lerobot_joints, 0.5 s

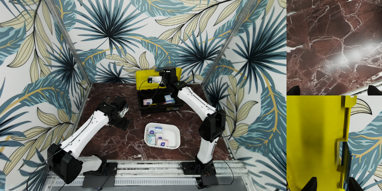R joints 27 109 105 -20 18 -83, 533 -89 309, 90 13 -42, 42 7 91, 41. L joints -28 75 68 -71 -1 -3, 223 191 173, 17 -8 -98, -43 -90 0, 88. Camera -109 59 880, 63 -2 -78, -1 -100 2
{"right_j1.pos": 27.0, "right_j2.pos": 109.4, "right_j3.pos": 104.7, "right_j4.pos": -20.3, "right_j5.pos": 17.7, "right_j6.pos": -82.7, "right_grip.pos": 46, "left_j1.pos": -27.9, "left_j2.pos": 74.8, "left_j3.pos": 68.1, "left_j4.pos": -71.5, "left_j5.pos": -0.6, "left_j6.pos": -2.5, "left_grip.pos": 98}

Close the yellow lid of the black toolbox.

{"right_j1.pos": 27.2, "right_j2.pos": 109.4, "right_j3.pos": 106.1, "right_j4.pos": -18.0, "right_j5.pos": 19.4, "right_j6.pos": -83.3, "right_grip.pos": 44, "left_j1.pos": -27.9, "left_j2.pos": 74.8, "left_j3.pos": 68.1, "left_j4.pos": -71.5, "left_j5.pos": -0.6, "left_j6.pos": -2.5, "left_grip.pos": 98}
